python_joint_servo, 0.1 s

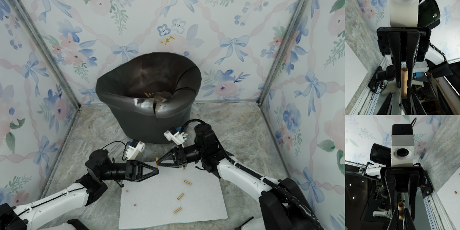R joints 30 81 47 15 -74 55, 208 -2 254, -24 97 -9, 30 -1 -95, 6. L joints -32 67 27 39 57 -70, 182 19 243, 0 -100 -1, -30 -1 95, 24. Camera -115 -73 876, 66 3 -75, 0 -100 -4
right.servo_j([0.520, 1.409, 0.826, 0.261, -1.284, 0.957])
right.gripper.move(0.006)
left.servo_j([-0.565, 1.174, 0.465, 0.684, 0.987, -1.230])
left.gripper.move(0.024)

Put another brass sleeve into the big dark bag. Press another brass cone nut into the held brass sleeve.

right.servo_j([0.513, 1.397, 0.834, 0.220, -1.280, 0.931])
right.gripper.move(0.000)
left.servo_j([-0.555, 1.163, 0.471, 0.652, 1.000, -1.210])
left.gripper.move(0.025)
